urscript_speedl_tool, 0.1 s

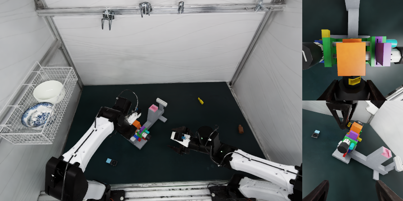R 99 706 353, -82 37 43, 30 -37 88, 75. L -114 717 396, 17 95 26, 79 2 -61, 48. Camera 875, 0 77 64, 100 1 0

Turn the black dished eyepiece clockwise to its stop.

speedl(in_tool([0.000, 0.000, 0.000, 0.00, 0.00, 0.00]), a=5) # right
rq_move(40) # right
speedl(in_tool([0.000, 0.001, 0.000, 0.38, -0.03, 0.11]), a=5) # left
rq_move(158) # left
